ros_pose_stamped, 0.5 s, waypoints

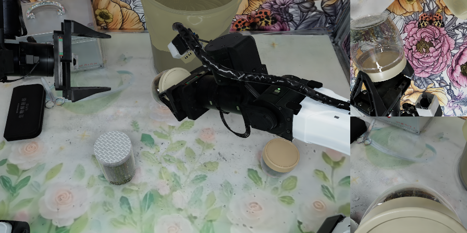R 293 -13 232, 60 59 -54, 69 -73 -4, 78. L 302 130 291, 25 -93 -28, 71 -3 71, 94. Camera -120 -3 704, 58 -1 -81, 0 -100 1
right_pose: {position: {x: 0.2927, y: -0.0128, z: 0.2323}, orientation: {x: -0.820, y: -0.316, z: -0.437, w: 0.191}}
right_gripper: {position: 0.0780}
left_pose: {position: {x: 0.3020, y: 0.1305, z: 0.2907}, orientation: {x: 0.702, y: 0.385, z: -0.143, w: 0.582}}
left_gripper: {position: 0.0938}

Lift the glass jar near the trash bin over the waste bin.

right_pose: {position: {x: 0.3074, y: 0.0095, z: 0.2747}, orientation: {x: -0.762, y: -0.315, z: -0.522, w: 0.219}}
right_gripper: {position: 0.0606}
left_pose: {position: {x: 0.3019, y: 0.1305, z: 0.2906}, orientation: {x: 0.702, y: 0.385, z: -0.144, w: 0.582}}
left_gripper: {position: 0.0944}
